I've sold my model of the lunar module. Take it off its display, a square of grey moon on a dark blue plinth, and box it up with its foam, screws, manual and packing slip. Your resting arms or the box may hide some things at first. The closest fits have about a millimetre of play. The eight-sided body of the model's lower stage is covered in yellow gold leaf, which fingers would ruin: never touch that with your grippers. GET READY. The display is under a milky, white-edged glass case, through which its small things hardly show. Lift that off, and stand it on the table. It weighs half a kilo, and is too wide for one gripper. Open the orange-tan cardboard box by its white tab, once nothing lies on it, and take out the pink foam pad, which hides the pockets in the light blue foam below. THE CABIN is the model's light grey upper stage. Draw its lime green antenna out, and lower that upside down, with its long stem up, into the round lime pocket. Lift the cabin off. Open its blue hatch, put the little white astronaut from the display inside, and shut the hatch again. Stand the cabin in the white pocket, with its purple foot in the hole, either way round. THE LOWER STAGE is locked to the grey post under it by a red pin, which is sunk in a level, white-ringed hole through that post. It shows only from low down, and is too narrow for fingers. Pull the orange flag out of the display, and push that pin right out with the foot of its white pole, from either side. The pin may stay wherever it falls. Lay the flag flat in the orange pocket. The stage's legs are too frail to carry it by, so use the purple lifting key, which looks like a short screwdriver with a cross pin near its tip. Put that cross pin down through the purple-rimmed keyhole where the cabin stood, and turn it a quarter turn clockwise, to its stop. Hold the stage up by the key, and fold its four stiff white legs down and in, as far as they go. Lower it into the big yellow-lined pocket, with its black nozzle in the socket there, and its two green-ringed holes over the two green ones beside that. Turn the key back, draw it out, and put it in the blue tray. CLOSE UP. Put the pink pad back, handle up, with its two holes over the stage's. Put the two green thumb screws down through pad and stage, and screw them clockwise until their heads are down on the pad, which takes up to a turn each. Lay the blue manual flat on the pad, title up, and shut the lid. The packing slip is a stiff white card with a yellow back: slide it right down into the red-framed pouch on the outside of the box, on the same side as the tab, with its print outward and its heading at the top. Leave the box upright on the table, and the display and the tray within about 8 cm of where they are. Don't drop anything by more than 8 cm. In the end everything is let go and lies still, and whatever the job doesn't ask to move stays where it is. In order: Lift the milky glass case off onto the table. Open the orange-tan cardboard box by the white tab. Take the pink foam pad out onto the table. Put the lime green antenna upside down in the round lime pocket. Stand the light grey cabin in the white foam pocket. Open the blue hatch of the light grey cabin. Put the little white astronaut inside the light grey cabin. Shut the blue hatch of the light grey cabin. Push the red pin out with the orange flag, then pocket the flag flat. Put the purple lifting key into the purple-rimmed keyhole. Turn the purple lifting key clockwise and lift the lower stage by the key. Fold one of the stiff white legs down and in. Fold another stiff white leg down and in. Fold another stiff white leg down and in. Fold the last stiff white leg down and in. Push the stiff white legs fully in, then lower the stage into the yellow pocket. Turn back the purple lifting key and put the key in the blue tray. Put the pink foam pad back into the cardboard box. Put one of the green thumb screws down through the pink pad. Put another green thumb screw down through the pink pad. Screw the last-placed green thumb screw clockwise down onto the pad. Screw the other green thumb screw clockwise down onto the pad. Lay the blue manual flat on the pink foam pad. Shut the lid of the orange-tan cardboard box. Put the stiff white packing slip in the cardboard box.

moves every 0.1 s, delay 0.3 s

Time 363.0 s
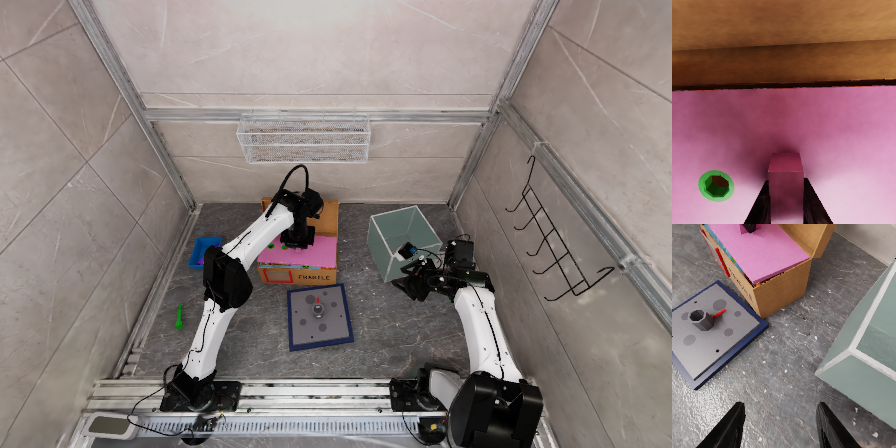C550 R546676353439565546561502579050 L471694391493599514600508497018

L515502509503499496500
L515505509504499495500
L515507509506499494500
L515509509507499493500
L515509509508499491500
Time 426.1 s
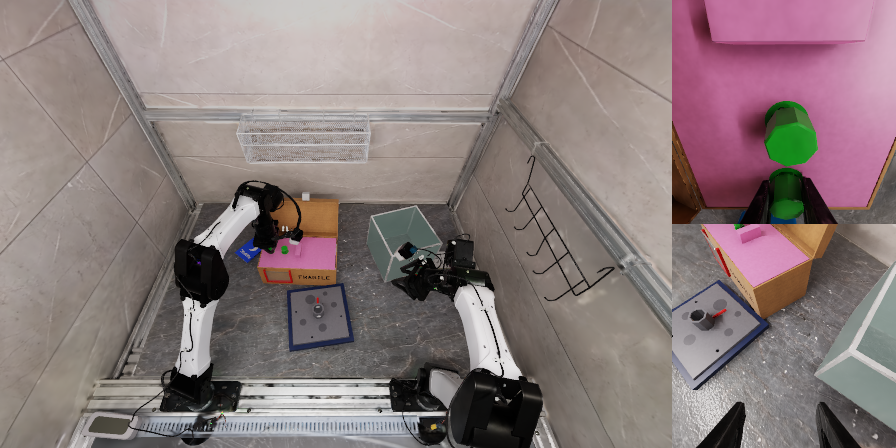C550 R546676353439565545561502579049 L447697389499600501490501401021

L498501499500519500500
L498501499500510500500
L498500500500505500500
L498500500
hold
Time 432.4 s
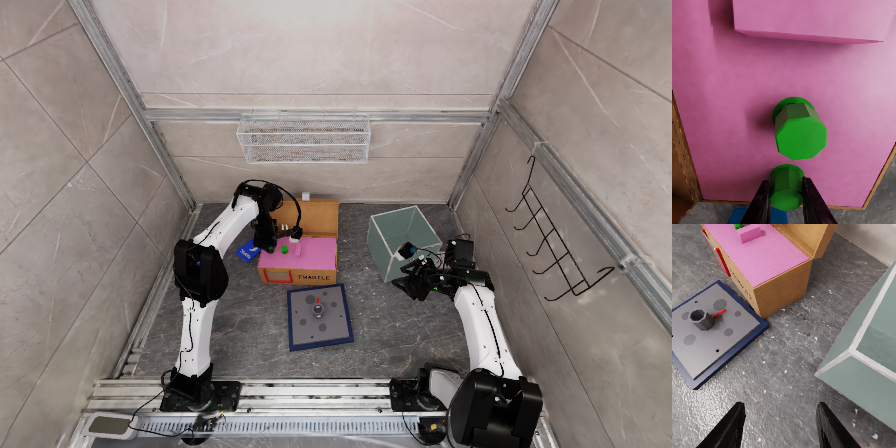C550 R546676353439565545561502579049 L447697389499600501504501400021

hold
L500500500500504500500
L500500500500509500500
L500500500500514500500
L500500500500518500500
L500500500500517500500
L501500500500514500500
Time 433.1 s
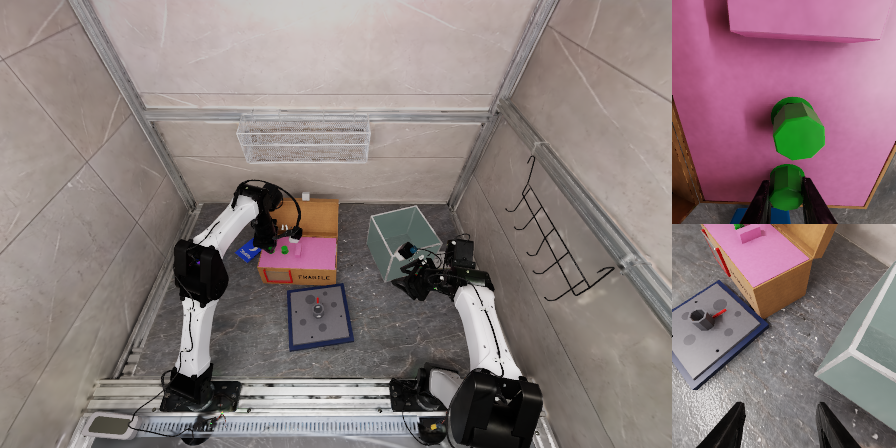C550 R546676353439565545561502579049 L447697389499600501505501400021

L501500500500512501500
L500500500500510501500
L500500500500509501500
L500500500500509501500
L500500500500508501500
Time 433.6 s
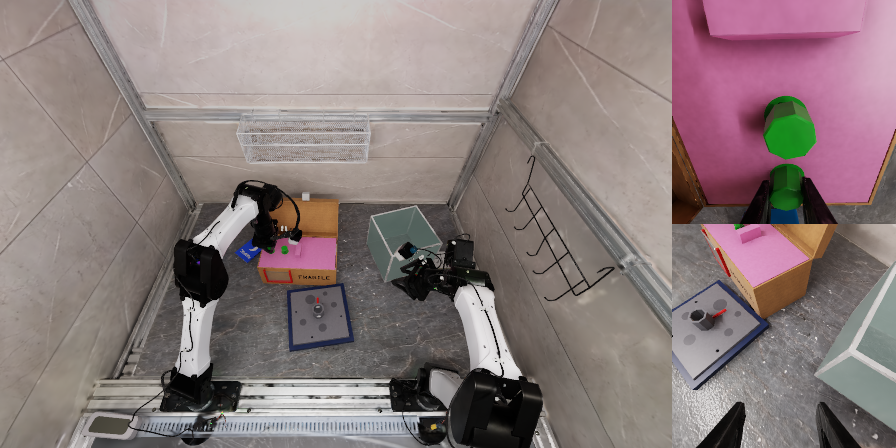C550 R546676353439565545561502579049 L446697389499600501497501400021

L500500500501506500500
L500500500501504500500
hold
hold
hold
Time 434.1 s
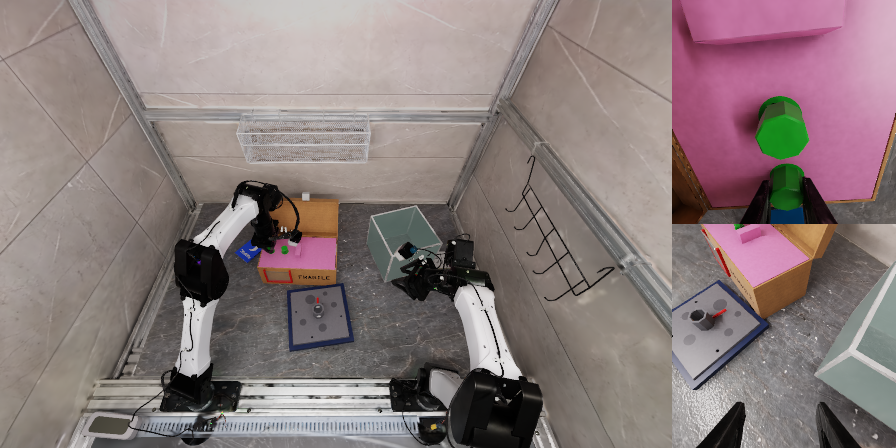C550 R546676353439565545561502579049 L446697389499600500490500400021

hold
L500500500500503500500
L501500500500508500500
L501500500500512500500
L501500500500515500500
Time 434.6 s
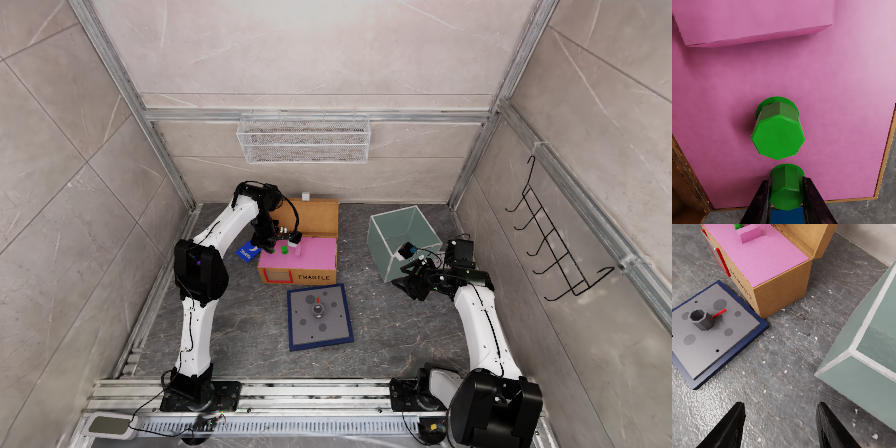C550 R546676353439565545561502579049 L446697389499600501487501401021

L500500500500511500500
L500500500500506500500
hold
hold
hold
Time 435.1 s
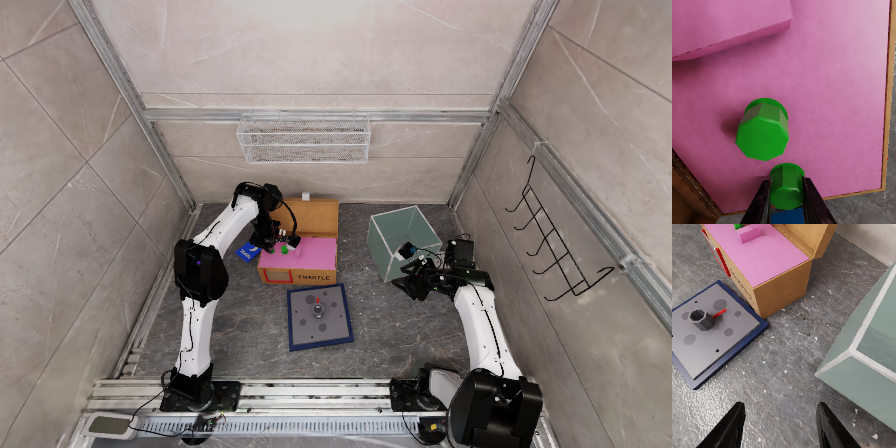C550 R546676353439565545561502579049 L446697389499600501473501404021

hold
L501500500500503500500
L501500500500508500500
L501500500500512500500
L500500500500515500500
L501500499500511500500
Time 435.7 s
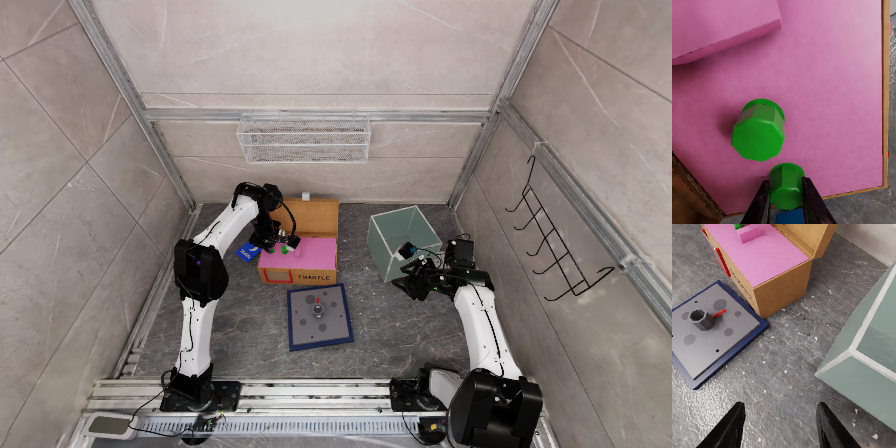C550 R546676353439565545561502579049 L446697389499600501469501405021

L501500499500507500500
L501500499500503500500
hold
hold
hold
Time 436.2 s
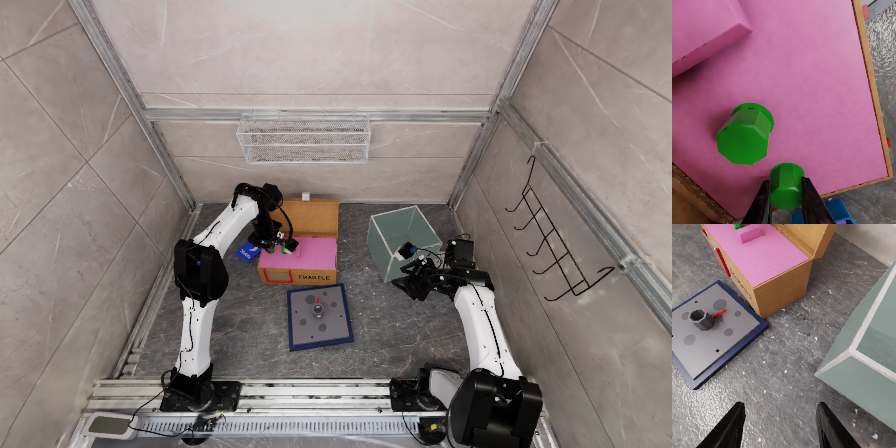C550 R546676353439565545561502579049 L446697389499600502457501410020

L500500499500505500500
L500500499500510500500
L500500499500514500500
L501500499500518500500
L501500499500515500500
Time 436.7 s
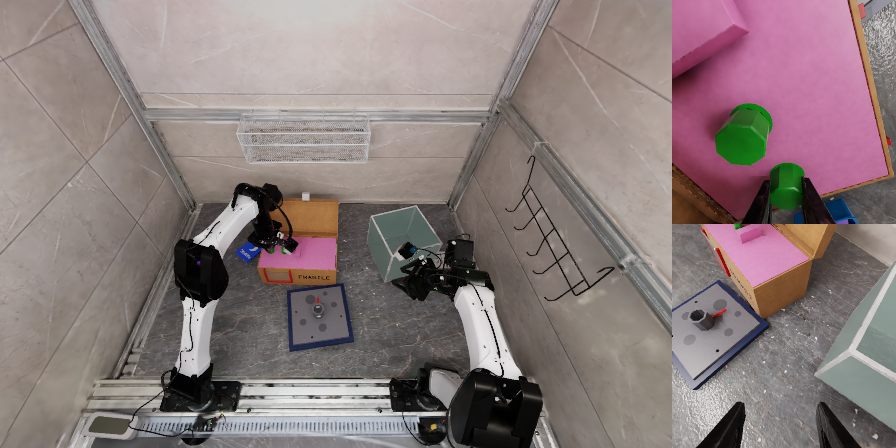C550 R546676353439565545561502579049 L446697389499600502455501411020

L500500499500512500500
L500500499500509500500
L500500499500508500500
L500500499500507500500
L500500499500506500500
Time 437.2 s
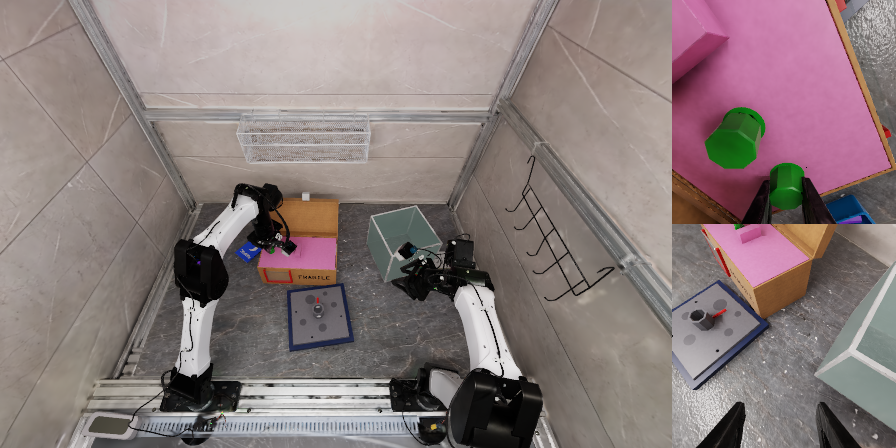C550 R546676353439565545561502579049 L446697389499600502446501416020

L500500499499505500500
L500500499499503500500
hold
hold
hold
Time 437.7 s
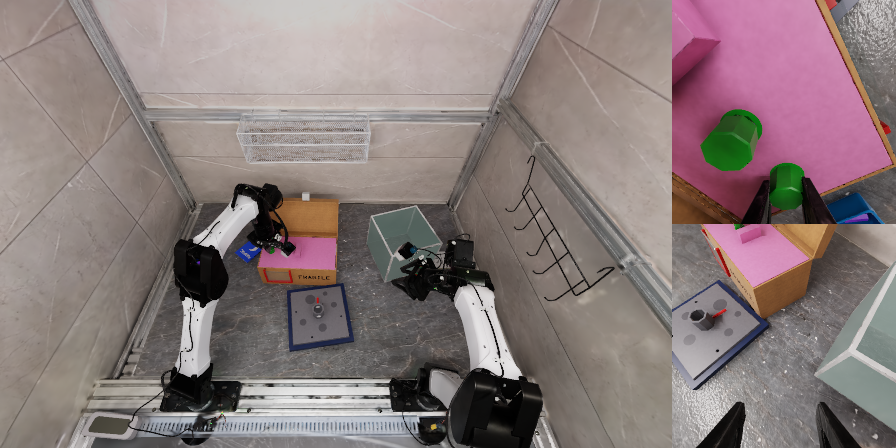C550 R546676353439565545561502579049 L446697389499600502442501418021

L500500500499500500516
L500500499499500500516
L500500500500497500510
L501500502500494500500
L501500502500494500500
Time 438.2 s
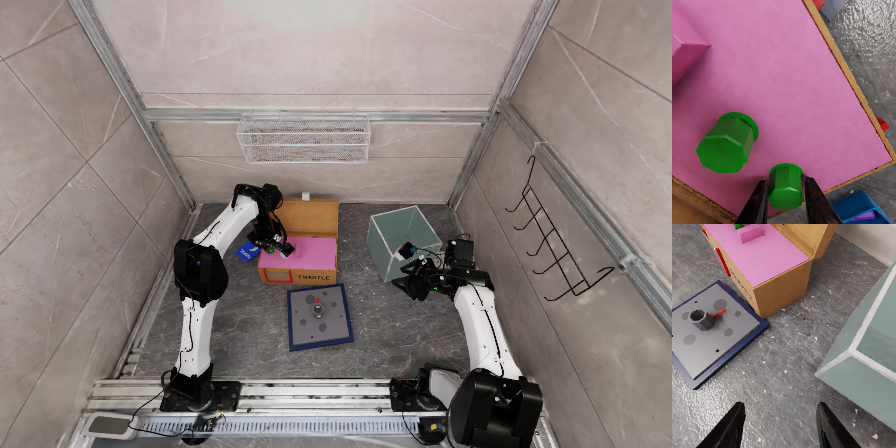C550 R546676353439565545561502579049 L445697388499600502438501422030

L501500502501494500500
L500501501500495500500
L500501500500497500500
hold
hold
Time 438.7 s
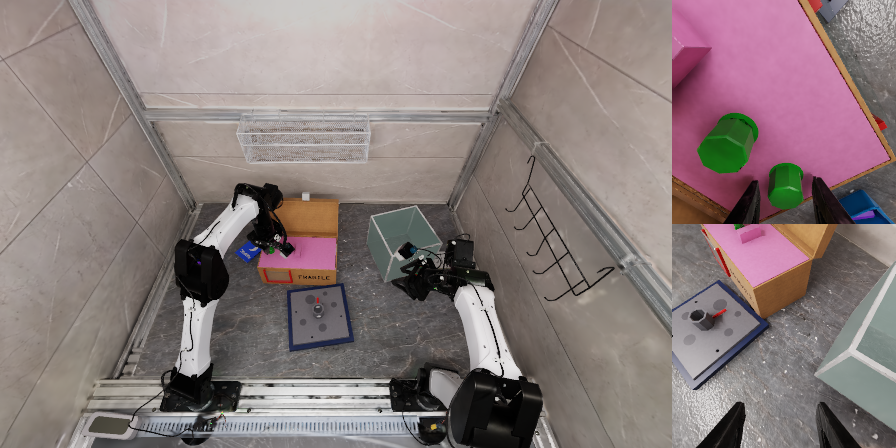C550 R546676353439565545561502579050 L446696388499600501439501421035

hold
L500493500
L500486500
L502483500500489500500
L504485499500478500500
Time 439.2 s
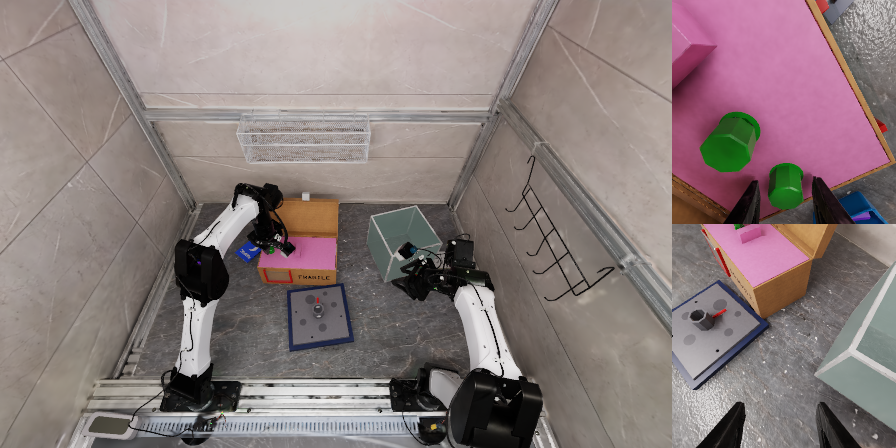C550 R546676353439565545561502579050 L446696388499600501441500419035

L507492496498464500500
L509498495497455500500
L509500497498448500500
L509499497498445499500
L509497499499443499500
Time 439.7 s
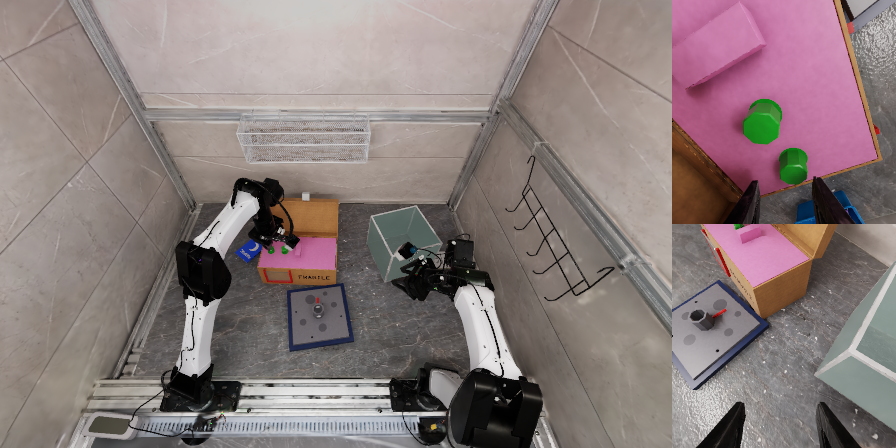C550 R546676353439565545561502579050 L448692389499600503459502409035

L510497500500442499500
L511497501500441499500
L511498500500441499500
L511498501500441500500
L510498501500441500500
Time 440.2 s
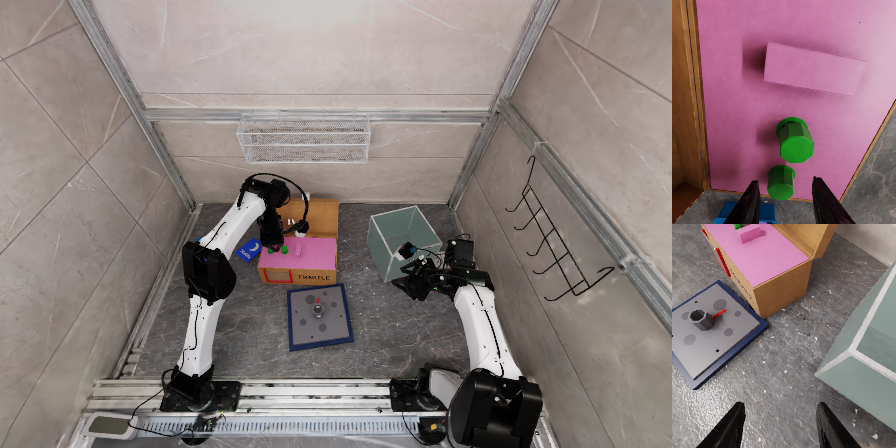C550 R546676353439565545561502579050 L453692389499600500524500403035

L509498501500442500500
L508498500500444500500
L505502501500459500500
L503507502500473500500
L501511502501485500500
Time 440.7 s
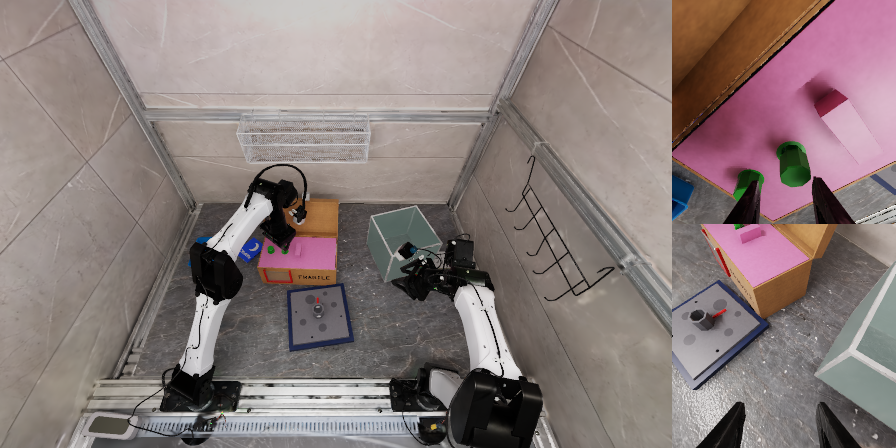C550 R546676353439565545561502579050 L458692389499600498581500441035

L501515502501492500500
L501509504502496499500
L502496507505498498500
L502490508506500498500
L501490505505500498500
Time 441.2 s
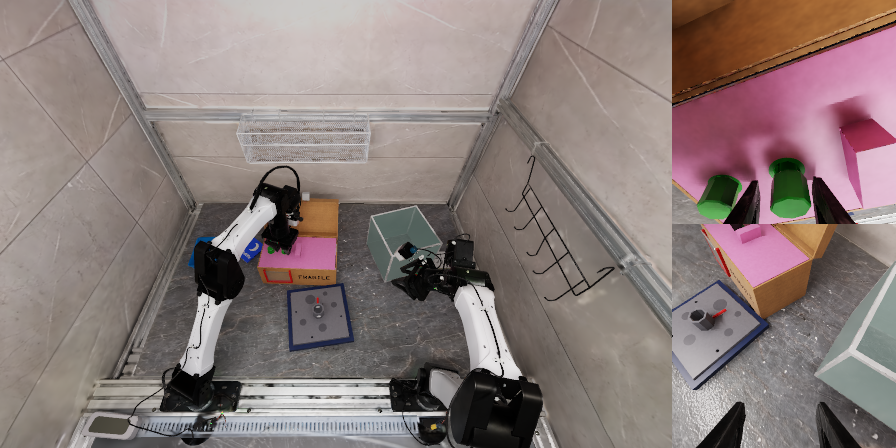C550 R546676353439565545561502579050 L458698388498600494594500467035

L501490504504500498500
L501490504504500498500
L500489503504500499500
L500490502503500499500
L500491501
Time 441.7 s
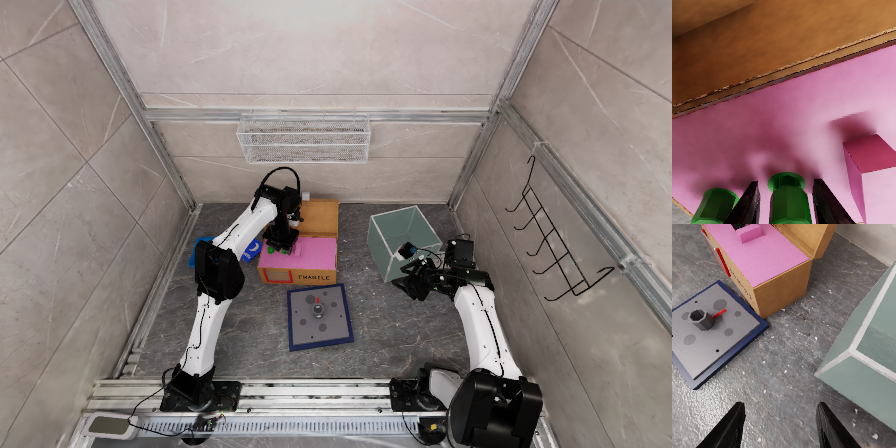C550 R546676353439565545561502579050 L459699389499600495595500468035

L499495501
L499499500
hold
hold
L500500500500500500494
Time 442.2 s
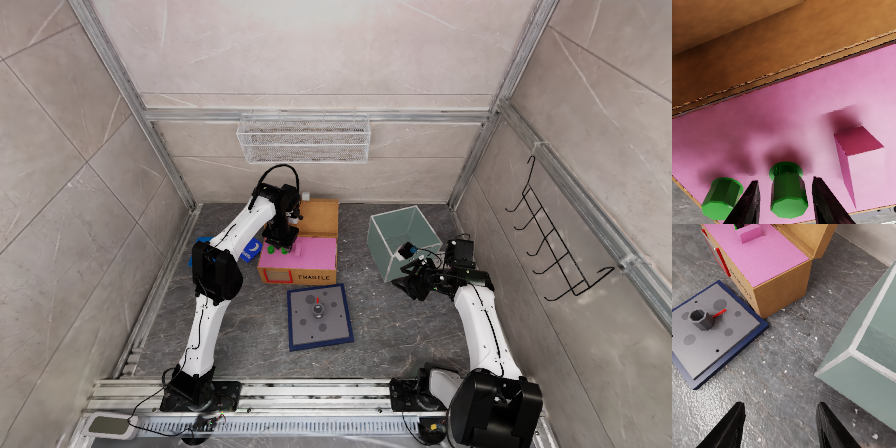C550 R546676353439565545561502579050 L459696390500600498595499468035

L499500500500500500494
L500500500500500500488
L500500500500500500488
L500500500500500500488
L500500500500500500488
L500500500500500500494
L500500500500500500494
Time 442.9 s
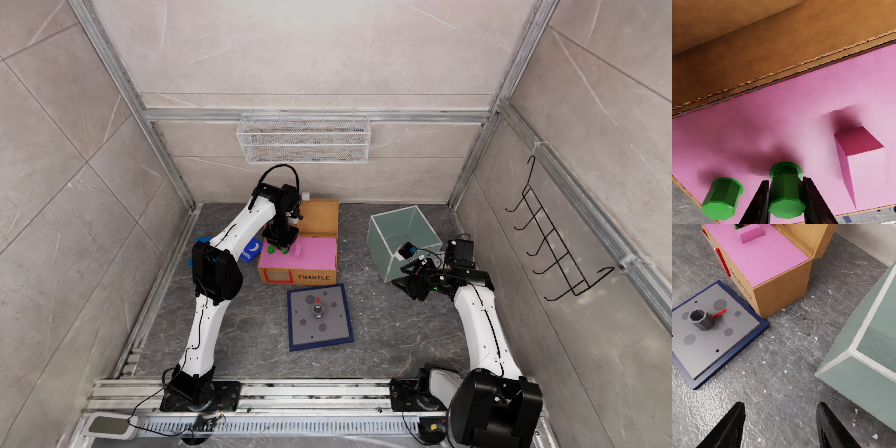C550 R546676353439565545561502579050 L459696390500600498595499468022

L500500500500519500494
L499501500501539501504
L499501500501555501500
L500502499501563501500
L500502499501567501500
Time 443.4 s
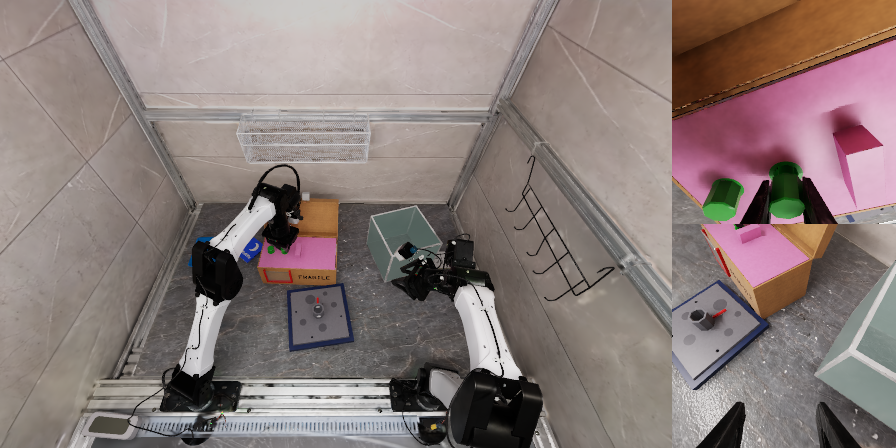C550 R546676353439565545561502579050 L459696390500600498592499462021

L500503499500569501500
L500503499500571501500
L500504499500571501500
L500504499500572501500
L499504499500572502500
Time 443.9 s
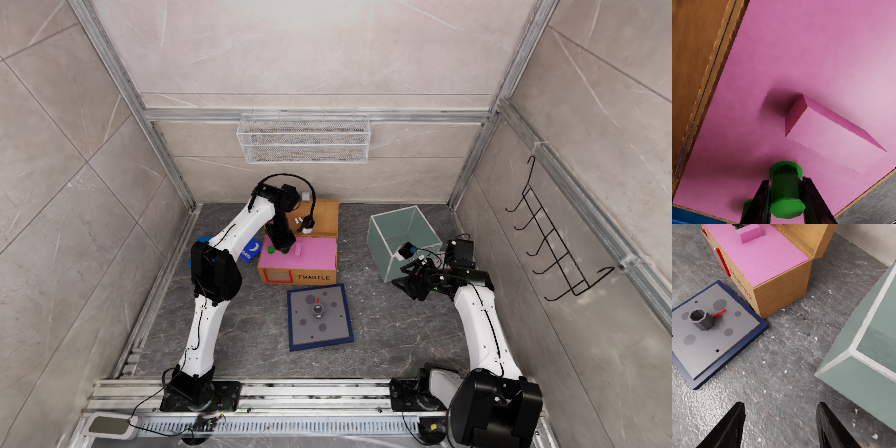C550 R546676353439565545561502579050 L459696389499600500543500410021

L499504499500572502500
L499505499500572502500
L500505498500552501500
L500504498499533501500
L500503498499518501500
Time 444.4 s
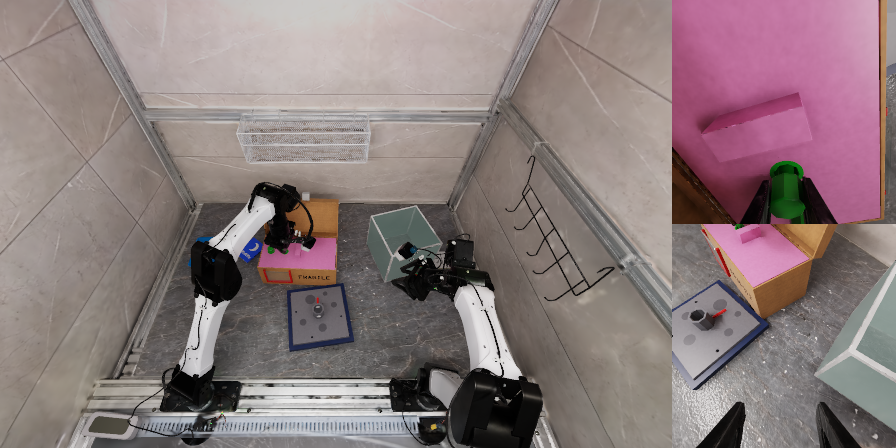C550 R546676353439565545561502579050 L458696388498600502462501407021

L499503498499510501500
L499503498499506501500
L500503498499504500500
L500503498
L499503498
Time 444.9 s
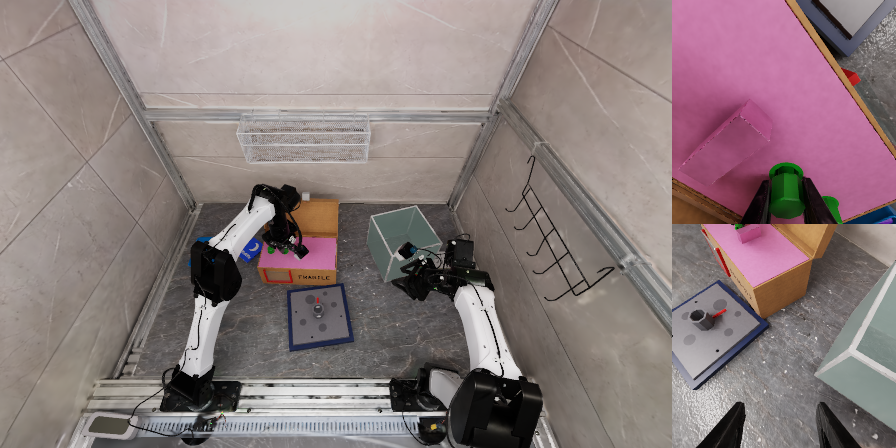C550 R546676353439565545561502579050 L458696388499600503433501426021

L499503498
L499503498
L500503499
L499503499
L500503499
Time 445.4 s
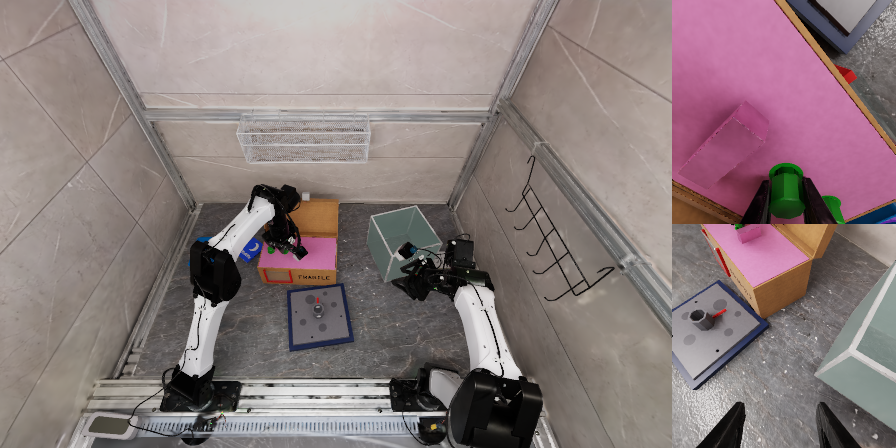C550 R546676353439565545561502579050 L457696388499600503431502428021

L500503499
L500503498
L500502499
L500503499
L500503499
L500502499
L500502499
L500502498
L500502498
L500502499
L500502499
L500502499
L500502499
L500502499
L500502499
L500502499
L500502499
L500502499499500501514
L500502499499500501510
L500501500500500500505
L502495505503500499500
L502493505504500499500
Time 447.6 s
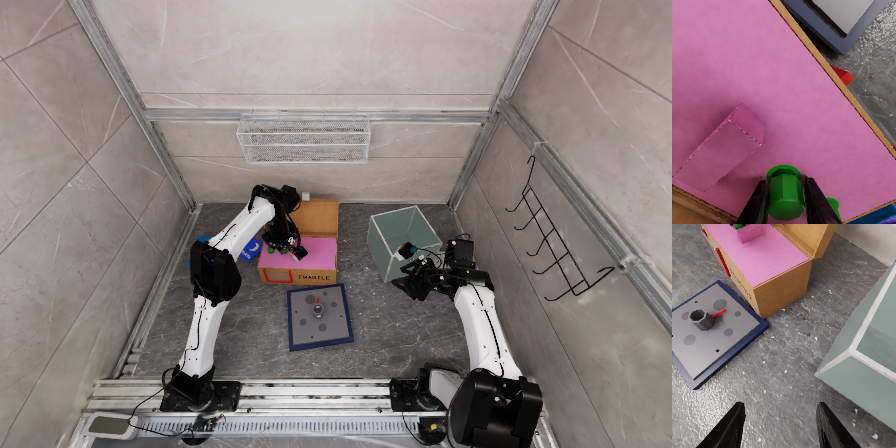C550 R546676353439565545561502579050 L457698387498600501431499428029

L502494504504500499500
L502494504504500499500
L501493504503486499504
L501493503503471499500
L501493502502454499500
L501493502502442499500
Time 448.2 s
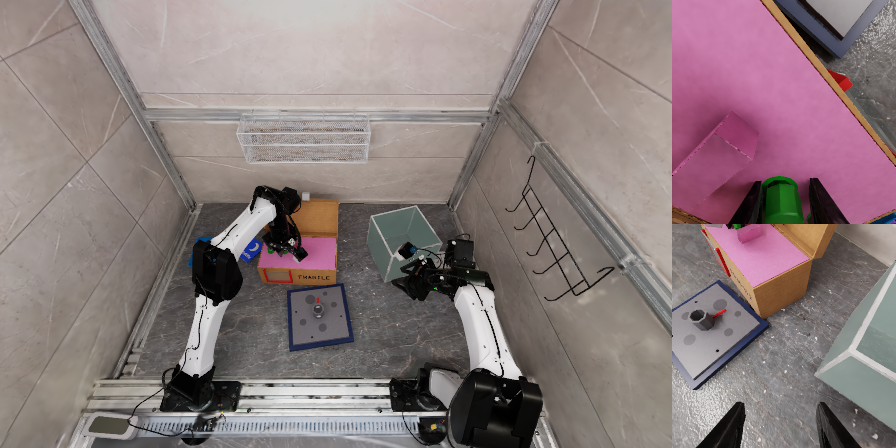C550 R546676353439565545561502579050 L457699387498600500432498427031

L501492502502434499500
L501492502502431499500
L501491502502429499500
L501492502502428499500
L501492502502427499500
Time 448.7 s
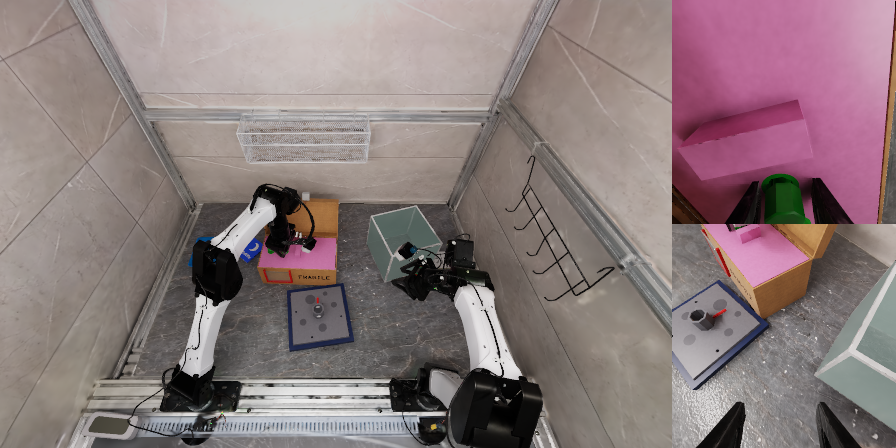C550 R546676353439565545561502579050 L458699387497600499483498401034

L500493502502427499500
L500493502502427499500
L501493502502427499500
L501493502502447499500
L501493502502467499500
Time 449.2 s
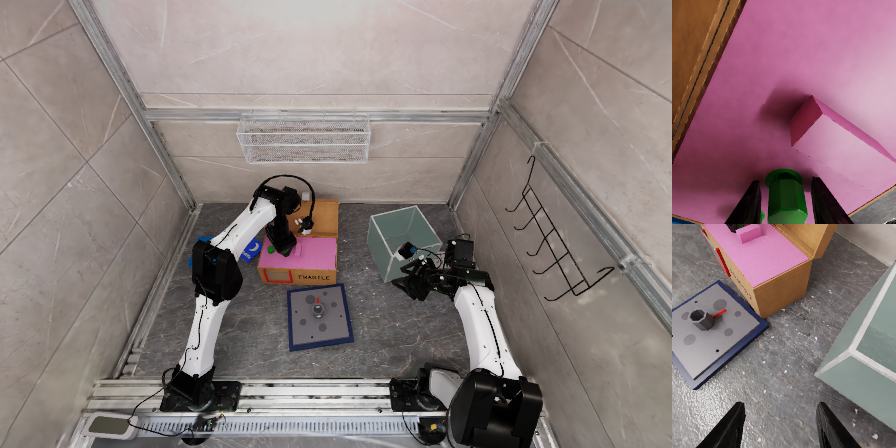C550 R546676353439565545561502579050 L458698388498600497564499423034

L501493503502483499500
L501493503502492499500
L501493503503496499500
L500495502502498500500
L500496502
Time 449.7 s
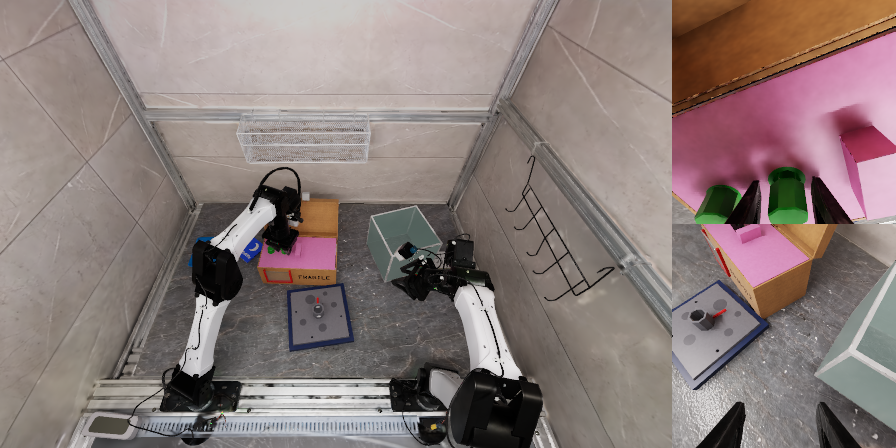C550 R546676353439565545561502579050 L459698389499600497594500465034

L500496502
L500496502
L500496502
L500497501
L500498501
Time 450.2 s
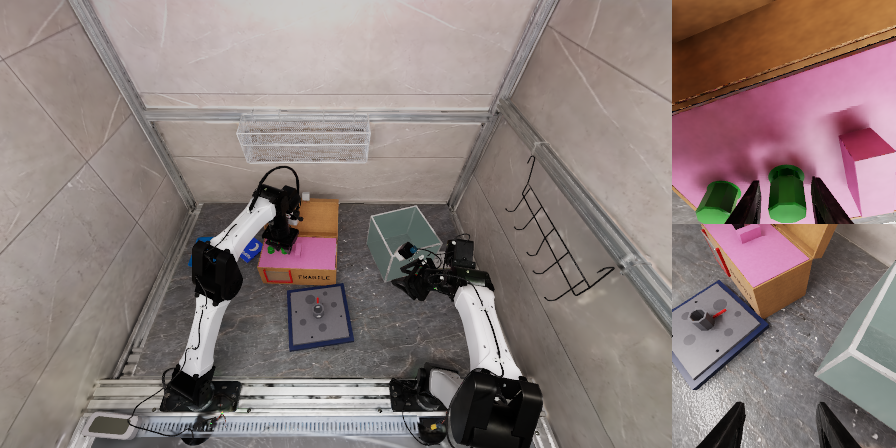C550 R546676353439565545561502579050 L459697389499600497595500468034

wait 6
L500499500501500500494
L500499500501500500494
L500500500500500500488
L499503499499500501488
L499505498498500501488
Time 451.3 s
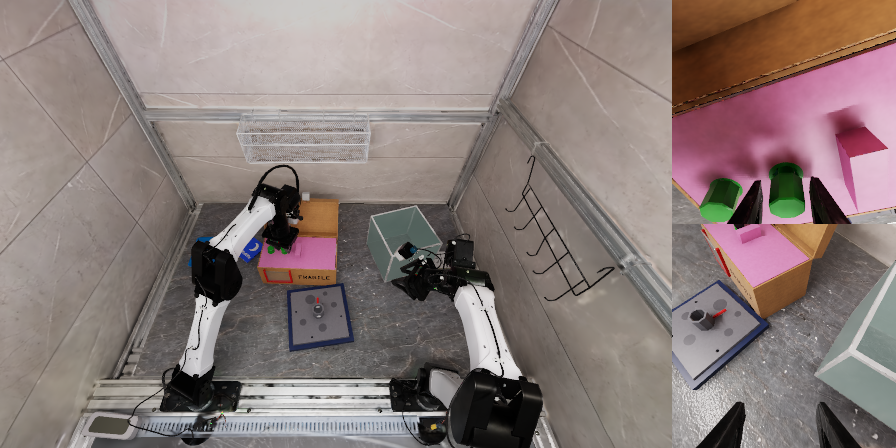C550 R546676353439565545561502579050 L459696390500600499595499468030

L499505498498500501489
L499505498499500501489
L499505498499500501494
L499505498498500501494
L499505499498519501494
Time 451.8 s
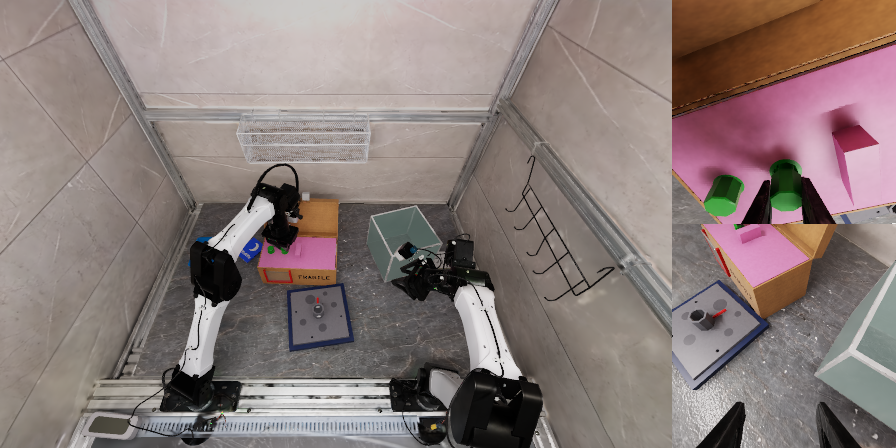C550 R546676353439565545561502579050 L459695390501600500595499468020

L499505499499539502504
L499505499499554502500
L499506499499562502500
L499506499499566502500
L499506499499568502500
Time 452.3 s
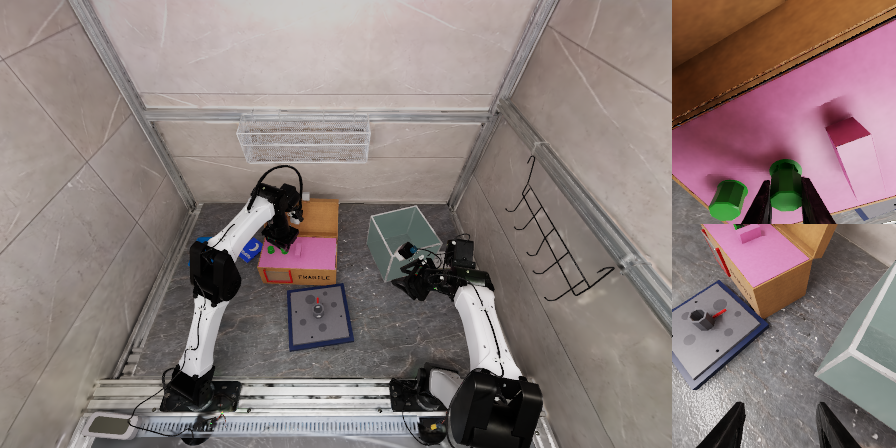C550 R546676353439565545561502579050 L459695390500600500587500451020

L499506499499569502500
L499506499499570502500
L499506499499570502500
L498506499499570502500
L498507499499570502500
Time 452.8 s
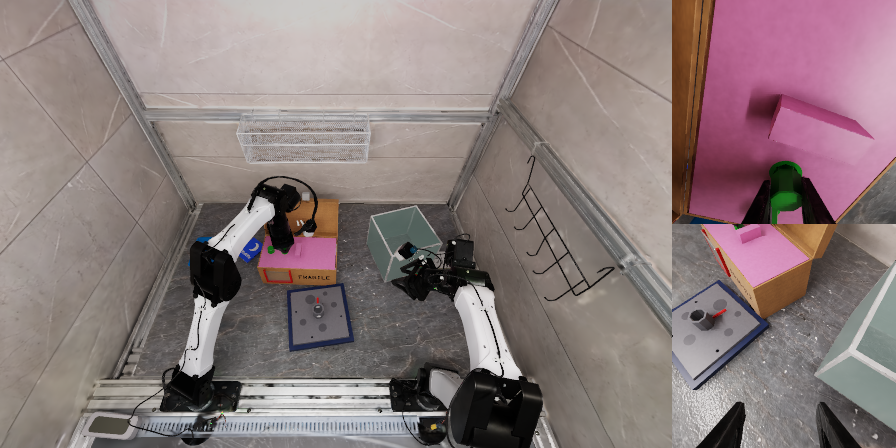C550 R546676353439565545561502579050 L459696389499600501527501404020

L499507499499570502500
L499506499499551501500
L499506500499532501500
L499506500498517500500
L499506500498508500500
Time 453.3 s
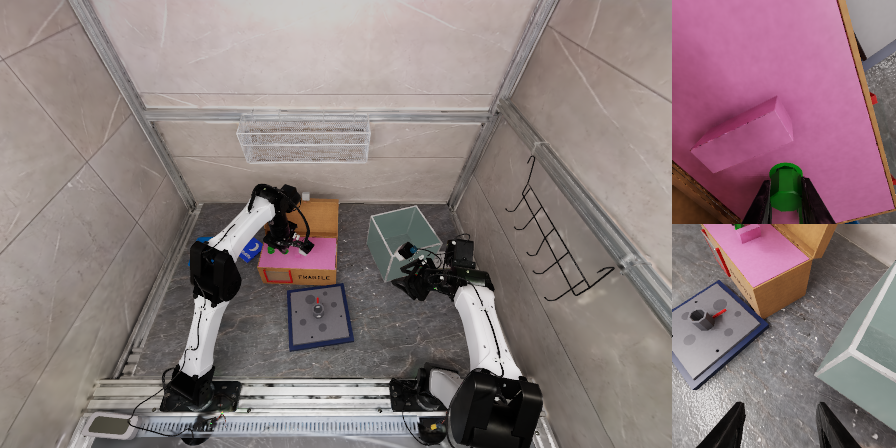C550 R546676353439565545561502579050 L458696388499600503448502415020

L499506500498504500500
L499506500
L499506500
L499506499
L500505499
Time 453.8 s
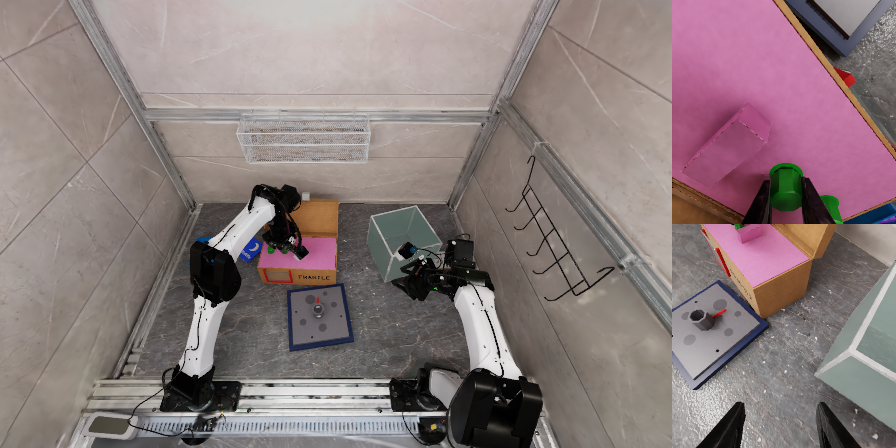C550 R546676353439565545561502579050 L458696388499600503431502427020

L500505499
L500505499
L500505499
L500505499
L500505499
L500505499499500500506
L500505499
L500505499
L500505499
L500505499
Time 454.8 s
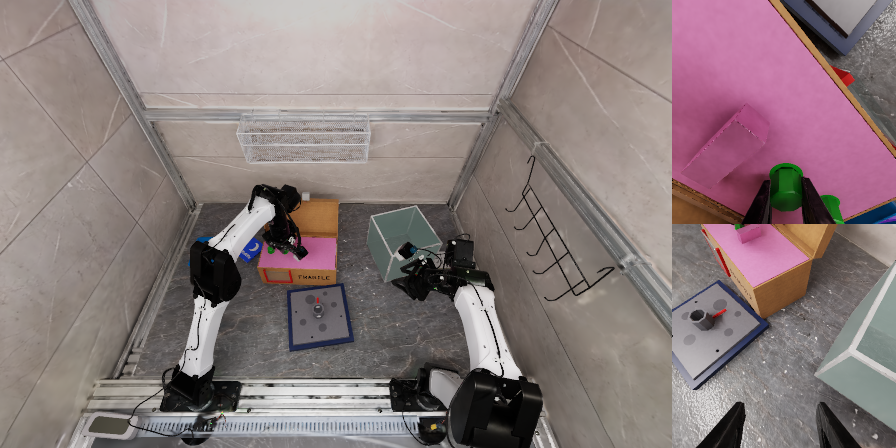C550 R546676353439565545561502579050 L458696388499600503431502428020

L500505499499500500514
L500505499499500500511
L500503500499500500506
L501495502
L501495502
L501495502
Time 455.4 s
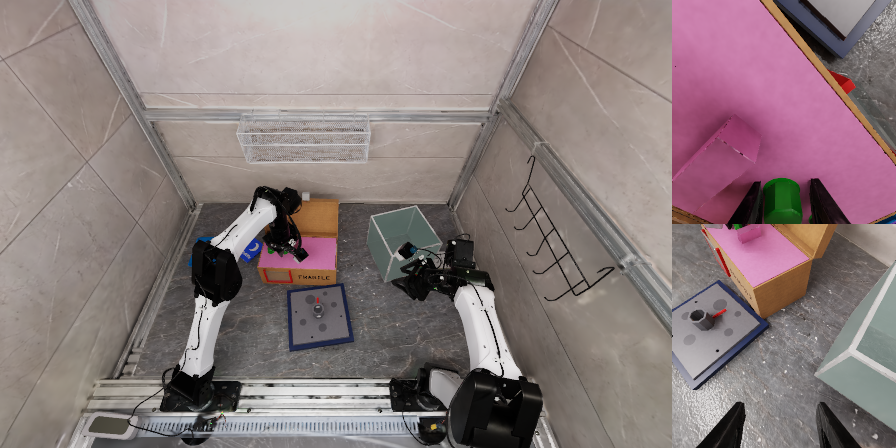C550 R546676353439565545561502579050 L457699387498600501431499428031

L501494502502485499500
L501494502502471499500
L501494502501453499500
L501493502501441499500
L501493502501433499500
L501493500501428499500
L500493500501426499500
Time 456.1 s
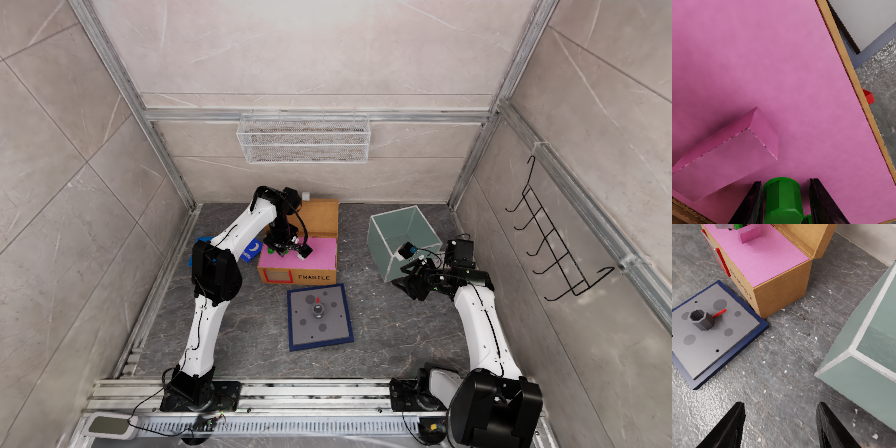C550 R546676353439565545561502579050 L458699387498600500451499413031

L500492500501426499500
L500492500501425499500
L500492500501425499500
L501492501501425499500
L501492501502425499500
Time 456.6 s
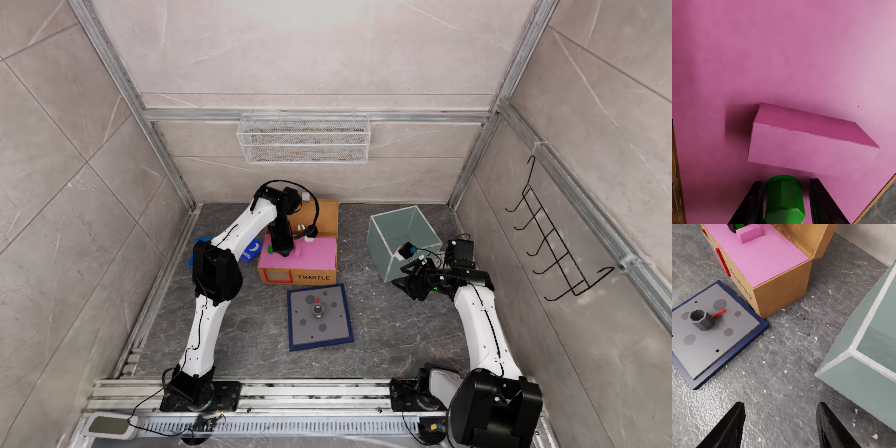C550 R546676353439565545561502579050 L459699388498600499532499405031

L501493502502445499500
L501493502502465499500
L501493502502481499500
L501493501502490499500
L501493502502494499500
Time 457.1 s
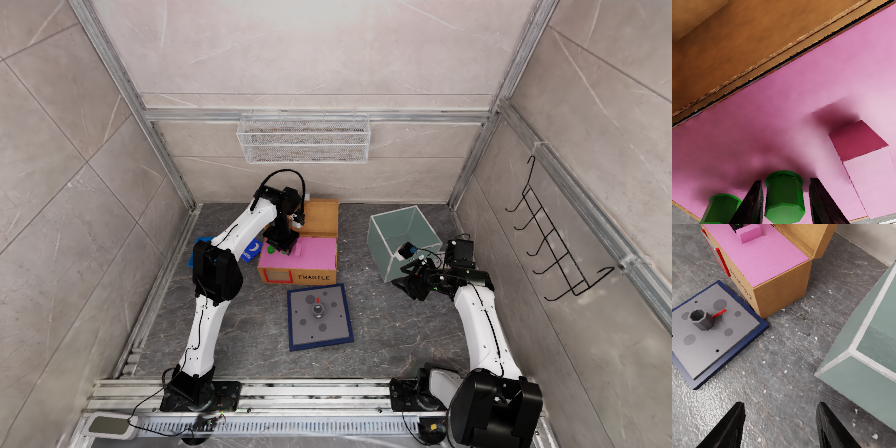C550 R546676353439565545561502579050 L459699389498600497590500456031

L501493501502496499500
L501493501502497499500
L501494501
L501494501
L501494501
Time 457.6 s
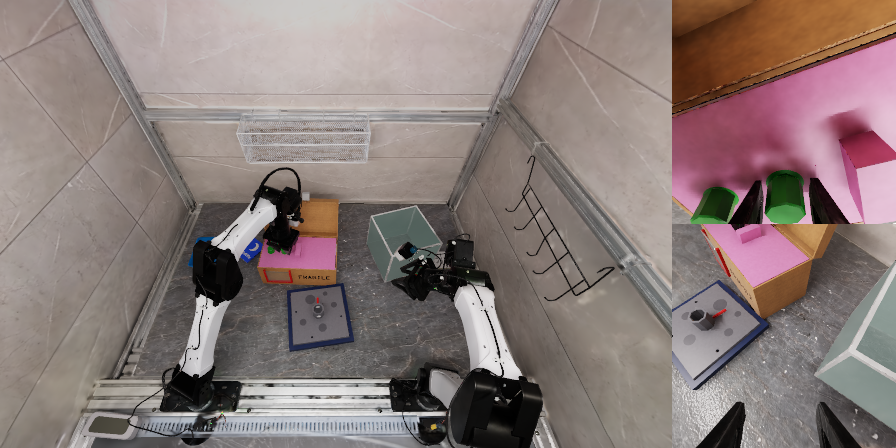C550 R546676353439565545561502579050 L459699389499600497594500467031

L501494502
L501494502
L501494501
L500496500
L500497500
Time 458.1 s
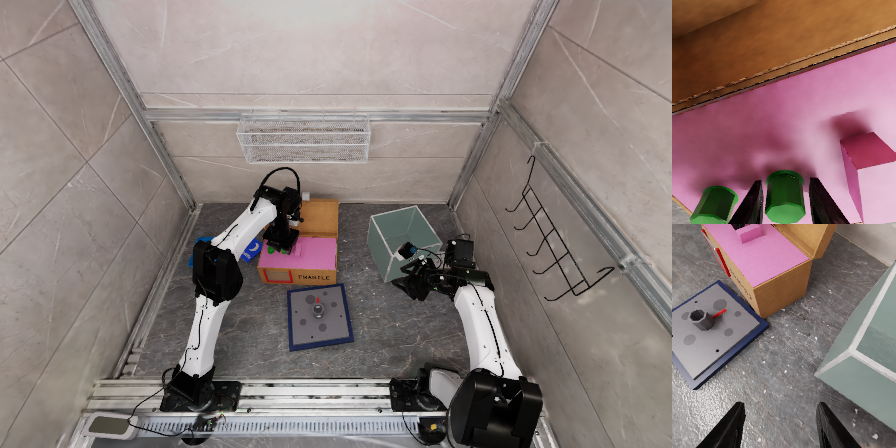C550 R546676353439565545561502579050 L459698389499600497595500468031

L500497500
L500497500
L500498500
hold
hold
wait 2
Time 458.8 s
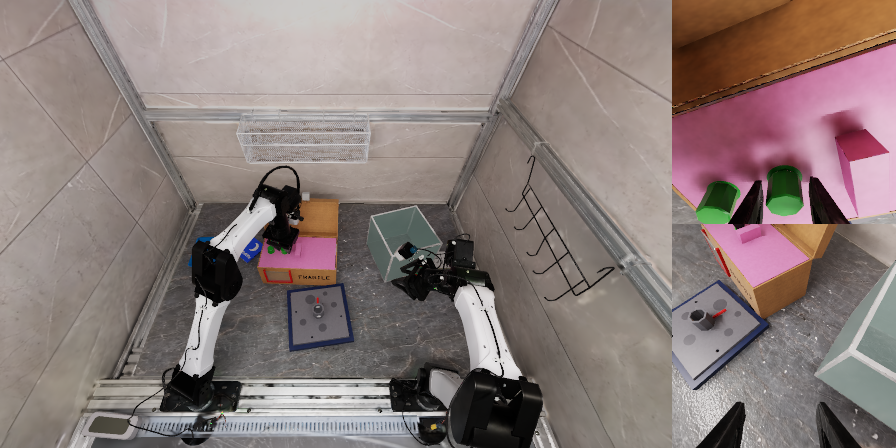C550 R546676353439565545561502579050 L459697389499600498595500468031

L500500500500501500494
L500500500500501500494
L500500500500501500488
L500500500500500500488
L500500500500500500488
L500500500500500500489
L500500500500500500494
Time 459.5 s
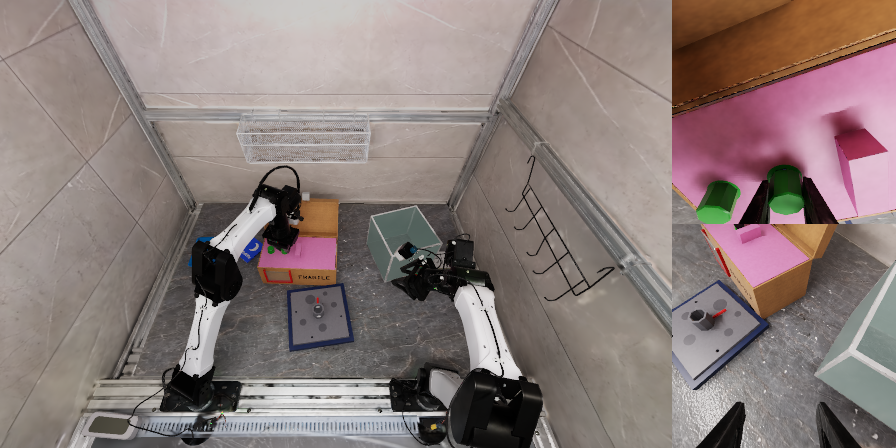C550 R546676353439565545561502579050 L459697389500600499595500468022

L500500500500500500494
L500501500500519500494
L500501500500539501504
L500501500500554501500
L500502500500562501500
